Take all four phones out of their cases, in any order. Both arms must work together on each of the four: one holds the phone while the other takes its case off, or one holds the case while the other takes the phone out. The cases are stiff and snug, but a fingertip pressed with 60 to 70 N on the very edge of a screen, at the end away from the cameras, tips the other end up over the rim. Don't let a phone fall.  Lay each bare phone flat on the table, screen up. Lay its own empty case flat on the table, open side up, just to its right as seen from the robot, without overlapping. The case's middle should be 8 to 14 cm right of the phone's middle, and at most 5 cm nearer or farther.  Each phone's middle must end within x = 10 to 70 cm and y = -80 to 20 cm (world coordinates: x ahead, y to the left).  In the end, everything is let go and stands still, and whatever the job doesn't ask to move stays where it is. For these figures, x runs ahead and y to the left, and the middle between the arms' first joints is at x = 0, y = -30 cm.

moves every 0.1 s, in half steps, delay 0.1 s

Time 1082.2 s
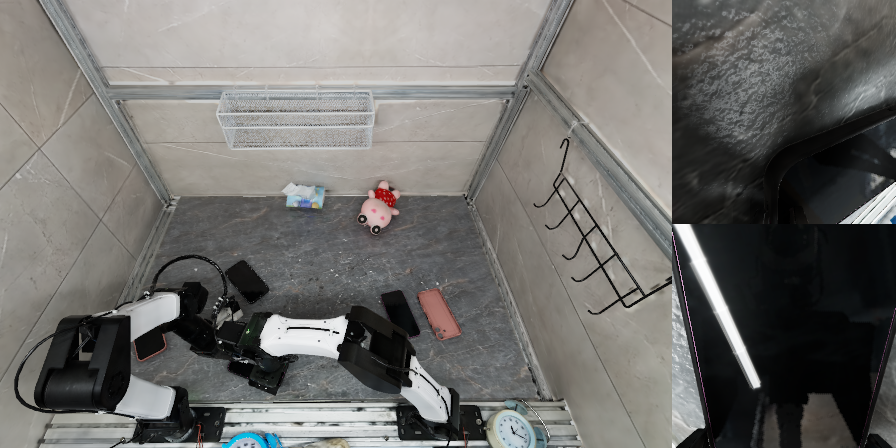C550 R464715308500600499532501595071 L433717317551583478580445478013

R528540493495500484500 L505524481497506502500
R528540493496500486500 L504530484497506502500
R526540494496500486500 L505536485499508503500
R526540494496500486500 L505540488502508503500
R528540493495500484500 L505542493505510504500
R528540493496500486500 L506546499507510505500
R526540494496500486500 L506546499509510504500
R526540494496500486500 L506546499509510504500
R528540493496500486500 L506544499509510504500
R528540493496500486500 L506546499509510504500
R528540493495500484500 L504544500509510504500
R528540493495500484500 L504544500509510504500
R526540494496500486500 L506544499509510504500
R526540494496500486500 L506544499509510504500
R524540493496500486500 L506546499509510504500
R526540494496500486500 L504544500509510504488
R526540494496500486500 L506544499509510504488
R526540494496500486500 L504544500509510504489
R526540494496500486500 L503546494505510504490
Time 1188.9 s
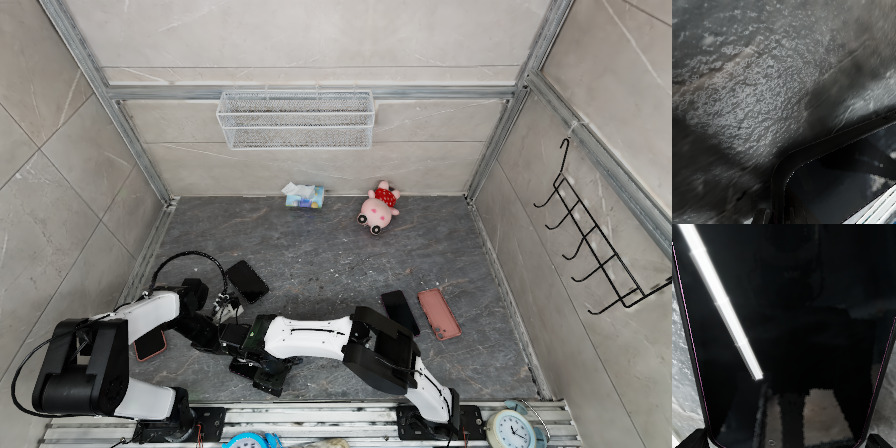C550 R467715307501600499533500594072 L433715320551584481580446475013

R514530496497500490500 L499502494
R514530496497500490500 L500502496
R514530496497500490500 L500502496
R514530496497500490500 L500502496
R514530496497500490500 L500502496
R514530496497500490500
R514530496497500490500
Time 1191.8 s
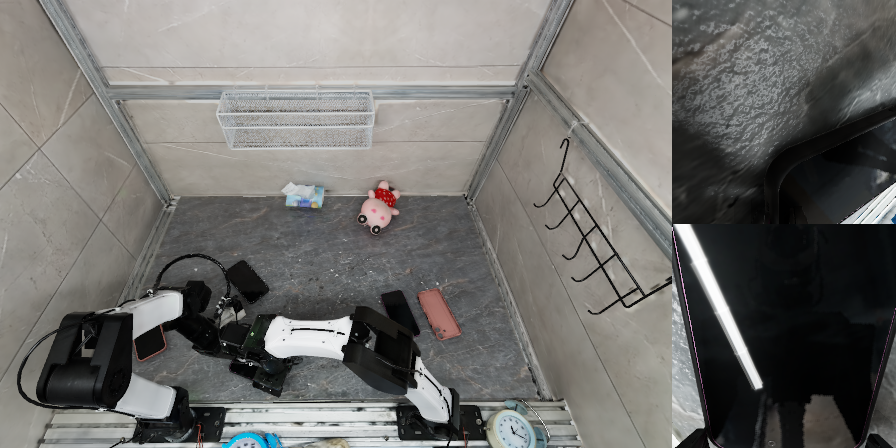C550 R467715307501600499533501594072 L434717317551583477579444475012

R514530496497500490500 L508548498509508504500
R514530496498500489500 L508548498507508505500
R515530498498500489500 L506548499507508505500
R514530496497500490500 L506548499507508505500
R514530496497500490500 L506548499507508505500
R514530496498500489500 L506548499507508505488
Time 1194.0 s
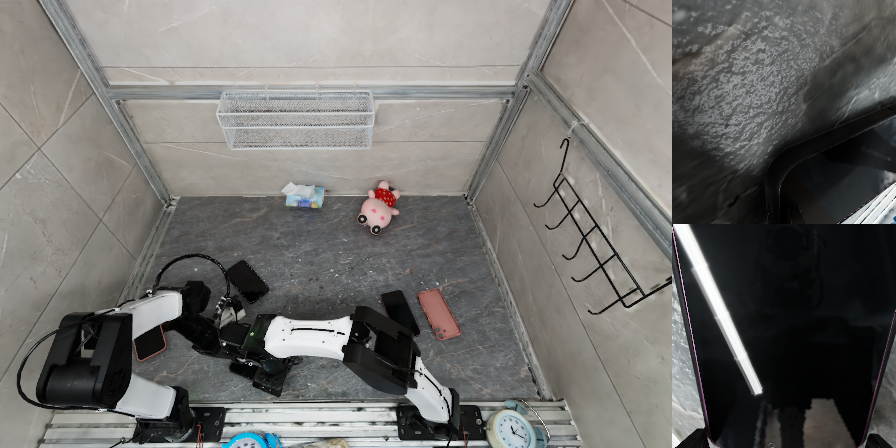C550 R467715307501600499533501594072 L434717318551583477579444474009

R514530496498500489500 L497500495
R515532498498500489500 L502504492
R515530498497500490500 L502504492
R514532496497500490500 L502510492
R514530496498500489500 L501516490497504502500
R514530496498498489500 L501516490
R515530498497500490500 L501522490
R515530498497500490500 L499528491498504504500
R514530496498500492500 L499528491499506505500
R514530496498498489500 L500534488499506505500
R514530496498498489500 L499540487500506507500
R514530496497500490500 L498540485500506507500
R514530496497500490500 L498538489500506507500
R514530496498500489500 L499538491501506506500
R514530496498500489500 L499538491501506506500
R515530498497500490500 L498536492501506506500
R514530496498500492500 L499536491501506506500
R514530496498500492500 L499536491501506506500
R514530496498500489500 L498536492501506506500
R515530498498500489500 L499536491501506506500
R515530498498500489500 L499528491500506504500
R514530496497500490500 L500520493499504503500
R514530496497500490500 L499522491
R514530496498500492500 L500524488498504504500
R514530496498500489500 L500524488498504504500
R515530498498500489500 L500524488498504504500
R515530498498500489500 L500524488498504504500
R514530496497500490500 L500524488
R514530496497500490500 L500524488
R514530496499500491500 L500524488
R514530496499500491500 L500524488498504504514
R515530498498500489500 L500524488498504504511
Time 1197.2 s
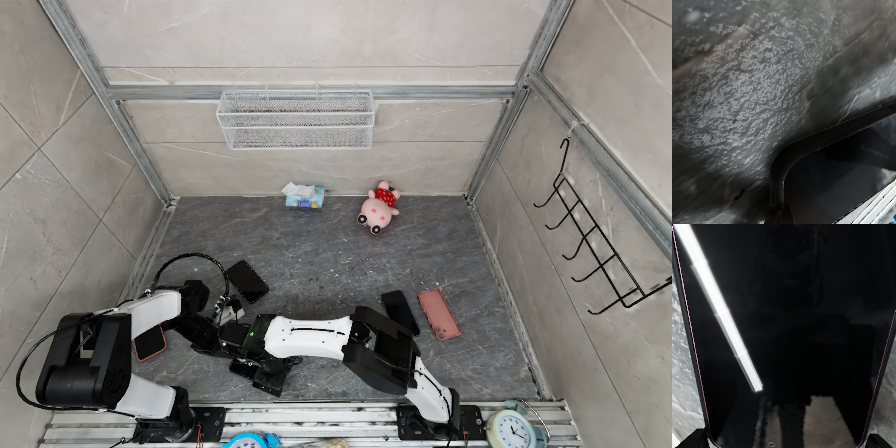C550 R467715307501600499533501594072 L433716318550583478580445474004

R514530496497500490500 L500524488498504504508
R514530496497500490500 L508520486
R514530496498500489500 L508520486
R515530498498500489500 L508520486
R515530498498500489500 L508520486
R514530496497500490500 L508520486
R514530496498500492500 L508520486
R514530496498500492500 L508520486
R514530496498500489500 L508520486
R515530498498500489500 L508520486
R515530498498500489500 L508520486
R514530496497500490500 L508520486
R514530496497500490500 L506510490
R514530496498500489500 L502500492497502499500
R514530496498500489500 L503498494499496498500
R514530496497500490500 L503498494501492495500
R512530497498500492500 L503498494500492496500
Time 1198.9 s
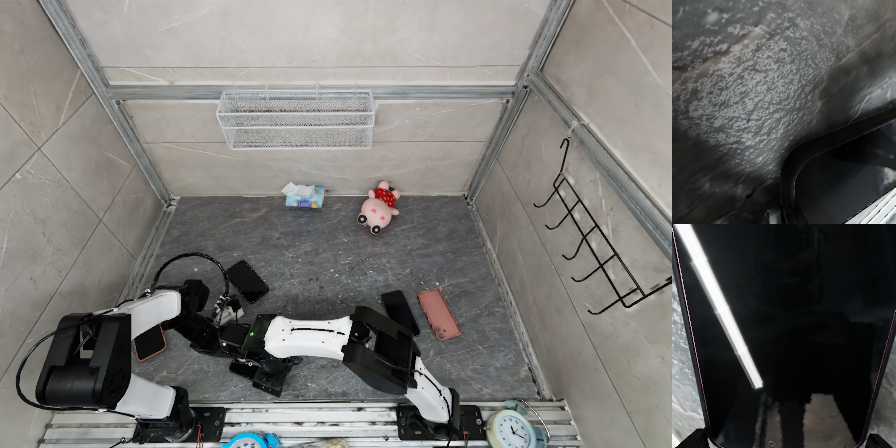C550 R467715307501600499533501594072 L432717318549585479580447473012

R512530497498500492500 L505500493500494496500
R515530498498500489500 L506500494497496495500
R515530498498500489500 L506500494497496495500
R515530498498500489500 L506500494498496497500
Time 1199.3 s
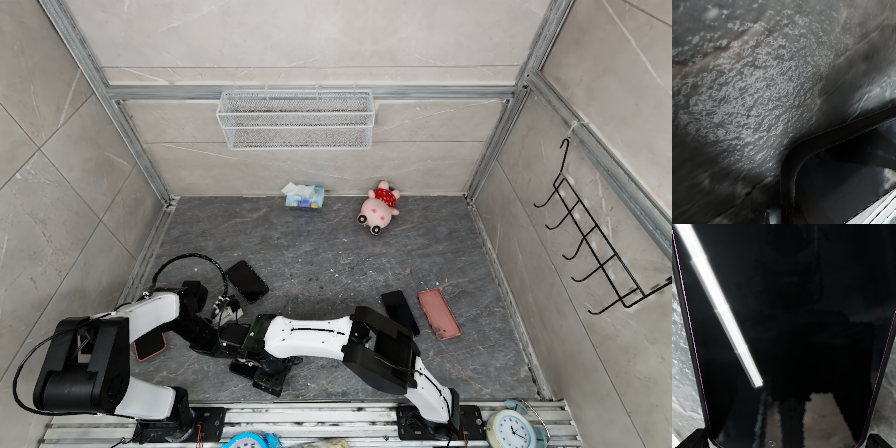C550 R467715307501600499533501594072 L432717318549585480580447474012

R514530496497500490500 L506500494
R514530496498500492500 L504500495
R514530496499500491500 L504500495
R515530498498500489500 L504500495
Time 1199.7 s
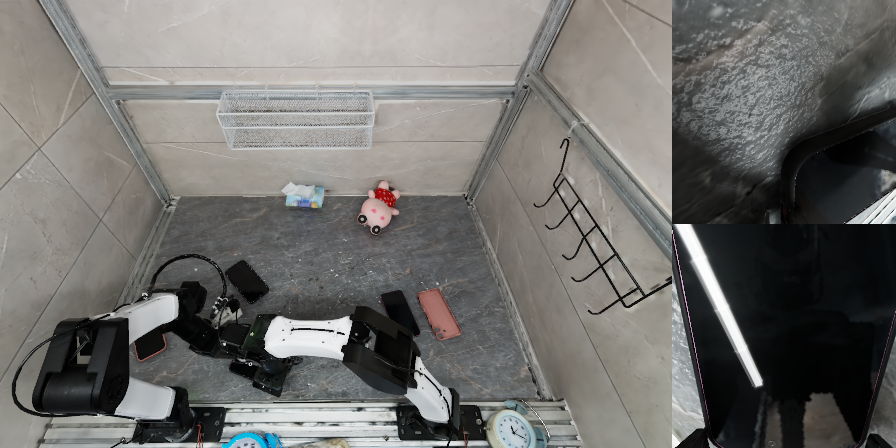C550 R467715307501600499533501594072 L432717318550584481580446475012

R515530498498500489500 L504500495
R515530498497500490500 L508492502498498497500
R514530496497500490500 L512484509498496497500
R514530496498500489500 L512486509498496497500
R514530496498500489500 L512488509
R515530498498500489500 L511490510
R514530496498500492500 L511490510
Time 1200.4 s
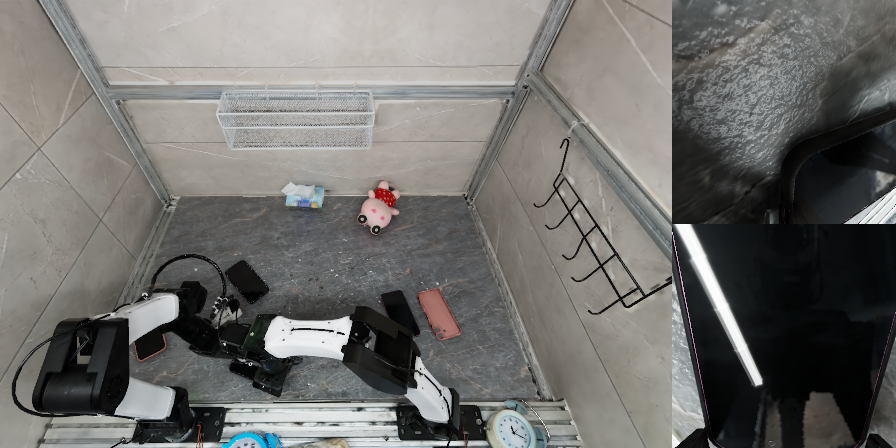C550 R467715307501600499533501594072 L432717318550584480581446477012

R512530497498500492500 L511490510
R515530498498500489500 L511490510
R515530498498500489500 L511490510
R515530498498498489500 L510490508
R515530498499498491500 L506492510
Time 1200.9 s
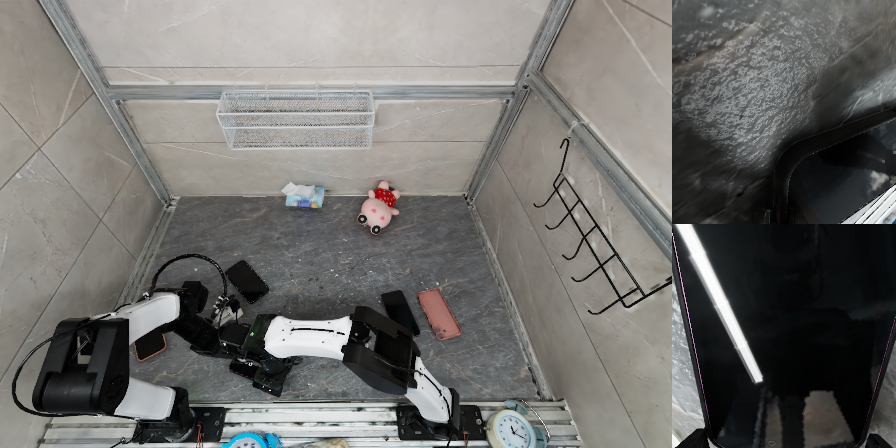C550 R467715307501600499533501594072 L433716318551584480580445477012

R514530496499498491500 L500494512
R515530498498500489500 L498498508
R514530496497500490500 L498500504
R514530496497500490500
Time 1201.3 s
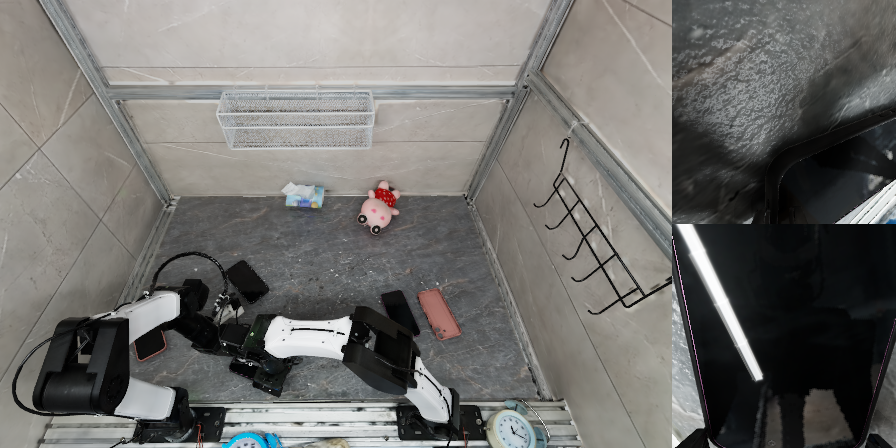C550 R467715307501600499533501594072 L434715319552583480580445477012

R515530498498498489500
R515530498498498489500 L499504498498500501500
R515530498498498489500 L500506496496500500500
R515530498499500491500 L499510494494500501500
R512530497499500491500 L499510494493500500500
R515530498498500489500 L499510491493502500500
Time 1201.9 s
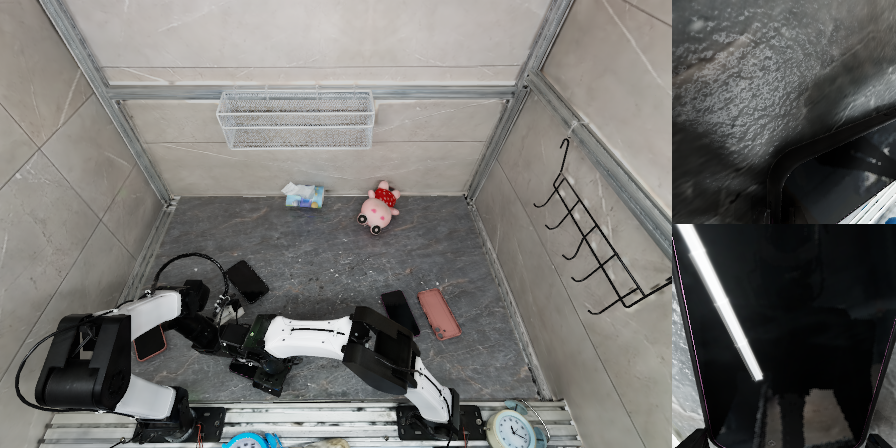C550 R467715307501600499533501594072 L434716318552583478580444478012

R514530496498498489500 L500510488494502501500
R514530496498498489500 L503512477491504501500
R515530498497498490500 L502514468489504502500
R515530498499500491500 L502518471491504501500
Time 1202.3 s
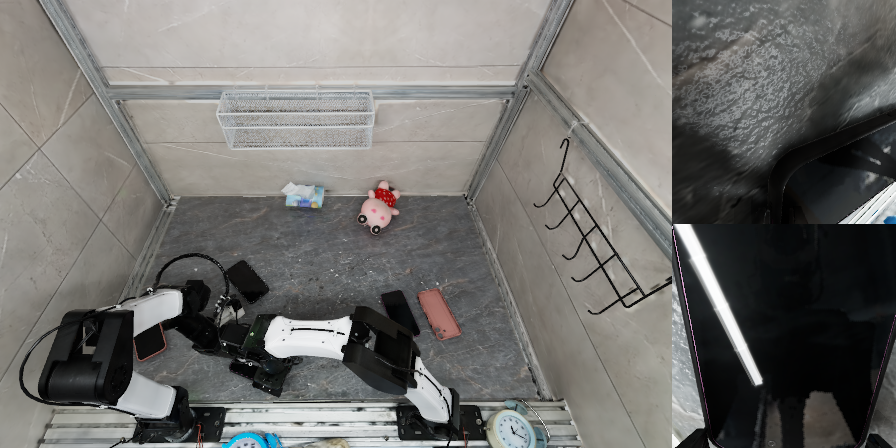C550 R467715307501600499533501594072 L434717318552582476580443479012

R515530498499500491500 L501520474492504502500
R515530498498500489500 L501526478495506503500
R514530496498498489500 L501532478498506504500
R515530498498498489500 L501538481500508504500
R515530498498498489500 L502544483500508504500
R515530498499500491500 L502548483503510505500
R515530498499500491500 L500554484504510507500
R515530498498500489500 L501552486506510506500
R514530496497498490500 L501550490509510507500
R514530496497498490500 L500550493509510507500
R515530498498498489500 L500550493509510507500
R515530498498500489500 L499550491507510508500
R515530498498500489500 L500548493509510507500
R515530498499500491500 L500548493509510507500
R515530498499498491500 L499548491509510507500
R515530498498498489500 L499548491509510507500
R515530498498498489500 L499552491509510507500
R515530498498500489500 L498554492508512509500
R515530498498500489500 L498554492508512509500
R514530496499500491500 L498554492510512508500
R515530498499498491500 L498554492510512508500
R515530498498498489500 L498554492510510508500
R515530498497498490500 L498554492510510508500
R515530498497500490500 L498554492510512508500
R515530498498500489500 L498554492510512508500
R514530496498498489500 L498554492508510509500
R514530496498498489500 L498554492508510509488
R515530498499498491500 L498554492508510509488
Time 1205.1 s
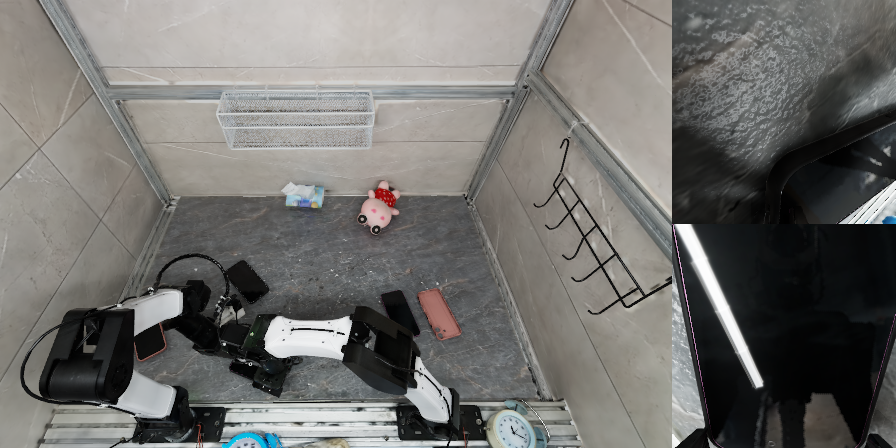C550 R467715307501600499533501594072 L434717318553582476579443479012

R515530498499500491500 L498552492508510509491
R515530498498500489500 L497556483505510509491
R515530498498500489500 L497550490508508509491
R514530496498498489500 L497550490508508509491
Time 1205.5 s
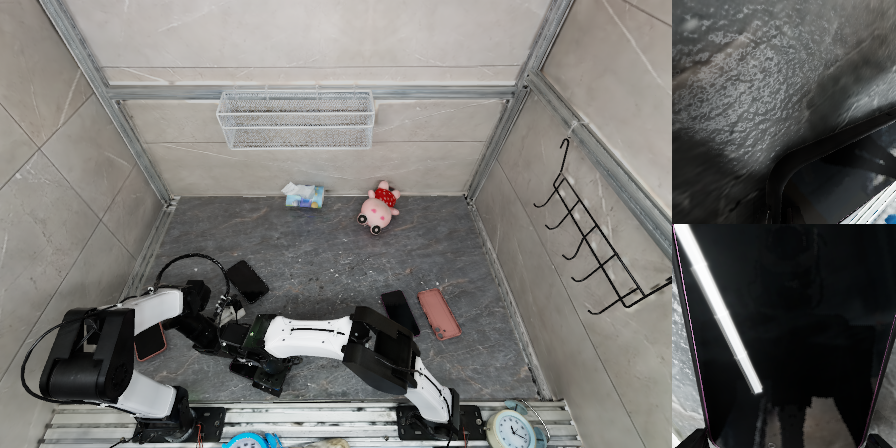C550 R467715307501600499533501594072 L434717318553582476579443478010

R515530498498498489500 L497552490508508509491
R515530498499498491500 L497552490505508509492
R514530496499500491500 L497552490505508509492
R514530496498500489500 L498550492505506509492
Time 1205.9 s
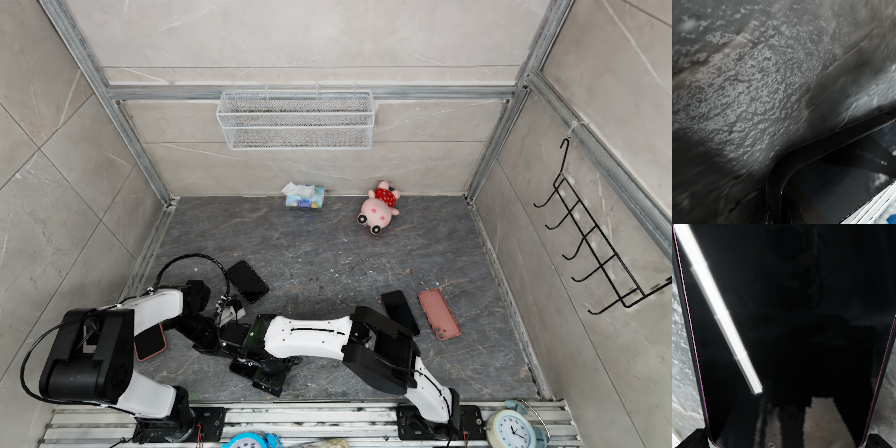C550 R467715307501600499533501594072 L434717318553582476579443477010

R514530496497498490500 L498550492505506509492
R515530498497498490500 L498550492505506509492
R515530498499498491500 L498550492505506509492
R515530498498500489500 L498550492505506509492
R515530498498500489500 L498550492505506509492
R515530498498500489500 L498550492505506509492
R515530498499498491500 L498550492505506509492
R515530498499498491500 L498550492505506509492
R515530498498498489500 L498550492505506509492
R514530496498500489500 L498550492505506509492
R514530496498500489500 L498550492505506509492
R515530498499500491500 L498550492505506509492
R515530498499498491500 L498550492505506509492
R515530498498498489500 L498550492505506509492
R514530496497498490500 L498550492505506509492
R514530496497500490500 L498550492505506509492
R515530498498500489500 L498550492505506509492
R515530498498500489500 L498550492505506509492
R515530498499498491500 L498550492505506509492
R515530498499498491500 L498550492505506509492
R515530498498498489500 L498550492505506509492
R515530498498500489500 L498550492505506509492
R514530496498500489500 L498550492505506509492
R515530498498500489500 L498550492505506509492
R515530498499498491500 L498550492505506509492
R514530496499498491500 L498550492505506509492
R515530498498498489500 L498550492505506509492
R514530496497500490500 L498550492505506509492
R514530496497500490500 L498550492505506509492
R515530498499500491500 L498550492505506509492
R515530498498498489500 L498550492505506509492
R515530498498498489500 L498550492505506509492
R515530498498498489500 L498550492505506509492
R515530498499500491500 L495550491505506509492
R515530498499500491500 L495550491505506509492
R515530498498498489500 L495550491505506509492
R515530498498498489500 L495550491505506509492
R515530498498498489500 L495550491505506509492
R515530498499500491500 L495550491505506509492
R514530496499500491500 L495550491505504509492
R515530498498498489500 L495550491505506509492
R515530498497498490500 L495550491505506509492
R514530496497498490500 L495550491505506509492
R515530498498500489500 L495550491505506509492
R514530496498498489500 L495550491505504509492
R515530498498500489500 L495550491505506509492
R515530498499498491500 L495552491505506509492
R515530498499498491500 L495552491505506509492
R515530498498498489500 L495550491505506509493
R515530498498500489500 L495550491505506509493
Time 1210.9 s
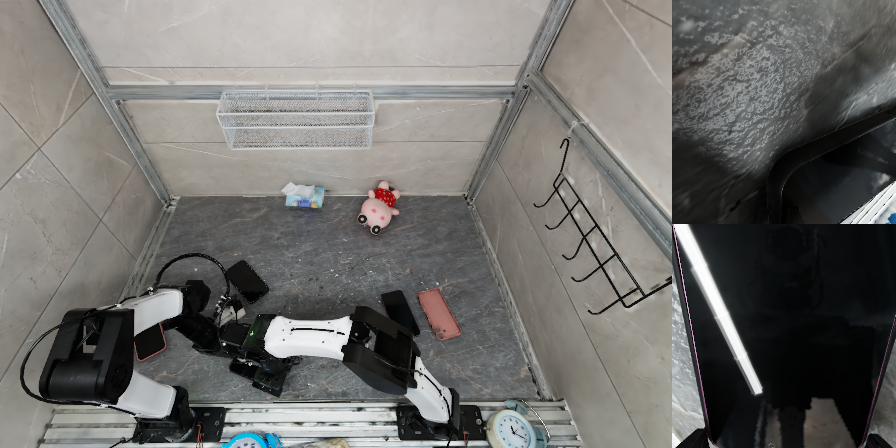C550 R467715307501600499533501594072 L434717318553582476578443476008

R515530498498500489500 L495552491505504509493
R515530498499500491500 L495552491503506510493
R515530498499498491500 L495552491503506510493
R515530498498498489500 L495550491503506510493
R514530496497498490500 L495552491505506509493
R514530496497500490500 L495550491505504509493
R515530498499500491500 L495550491505506509493
R515530498498500489500 L495552491505506509493
R515530498498498489500 L493552492505506509493
R515530498498498489500 L493552492505504509493
R515530498499498491500 L493552492505506509493
R515530498499500491500 L493552492504506511493
R515530498498500489500 L493552492504506511493
R515530498498498489500 L493552492504506511493
R515530498498498489500 L493552492504506511493
R514530496499498491500 L493552492506506510493
R515530498499500491500 L493552492506506510493
R515530498498500489500 L493552492504506511493
R515530498497498490500 L493552492504506511493
R514530496497498490500 L493552492504506511493
R515530498498498489500 L493552492504506511493
R514530496499498491500 L493552492506506510493
R515530498498500489500 L493552492506506510493
R515530498498500489500 L491552493504506511493
R515530498498498489500 L490552494504504511493
R515530498499498491500 L491552493506506510494
R515530498499498491500 L490552492504506511494
R515530498498500489500 L491552493504506511494
R514530496498500489500 L491552493504506511494
R515530498498500489500 L491552493504504511494
R515530498499498491500 L490552492504506511494
R514530496499498491500 L491552493504506511494
R515530498498498489500 L491552493504506511494
R514530496497500490500 L491552493504506511494
R514530496497500490500 L490552492504506511494
R514530496499498491500 L490552492504506511494
R515530498498498489500 L490552492504506511494
R515530498498498489500 L491552493504506511494
R515530498498500489500 L491552493504506511494
R515530498499500491500 L491552493504506511494
R515530498499500491500 L490552492504506511494
R515530498498498489500 L490552492504506511494
R515530498498498489500 L490552492504506511494
R515530498498498489500 L491552493504506511494
R515530498499500491500 L491552493504506511495
R514530496499500491500 L491552493506504510495
R515530498498500489500 L491552493504506511495
R514530496497498490500 L491552493504506511495
R514530496497498490500 L491552493504506511495
R515530498499498491500 L490552492504506511495
R515530498499500491500 L490552492504506511495
R515530498498500489500 L490552492504506511495
R515530498498498489500 L491552493504506511495
R515530498498498489500 L491552493504506511495
R515530498499498491500 L491552493504506511495
R515530498499500491500 L490552492504506511495
R515530498498500489500 L492552491504504511495
R514530496497498490500 L490552492504506511496
R514530496497498490500 L491552493504506511496
R515530498499498491500 L491552493504506511496
R515530498499500491500 L491552493504506511496
R515530498498500489500 L492552491504506511496
R515530498498498489500 L492552491504506511496
R515530498498498489500 L491552493504506511496
R515530498499498491500 L491552493504506511496
R515530498499500491500 L493552492504506511496
R515530498498500489500 L493552492504506511496
R514530496498498489500 L493552492504506511496
R514530496498498489500 L491552493506506510496
R515530498499498491500 L491552493506506510496
R514530496499500491500 L493552492506506510496
R514530496498500489500 L493552492504506511496
R514530496497498490500 L493552492506506510496
R514530496497498490500 L491552493504506511496
R515530498499498491500 L489552493506506510496
R515530498499500491500 L489552493506506510496
R515530498498500489500 L489552493504506511496
